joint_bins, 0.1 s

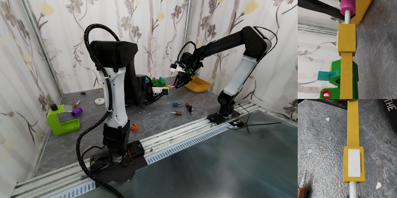R joints 14 79 54 -48 -42 -49, 239 -126 138, 4 70 -71, 94 -27 -21, 32. L joints -40 96 24 64 20 80, 267 -8 130, 46 -88 -15, -26 3 -96, 10. Camera -328 326 430, 80 -37 -48, -42 -91 0

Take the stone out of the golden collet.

128 128 128 128 128 128 87 128 128 128 128 128 128 0
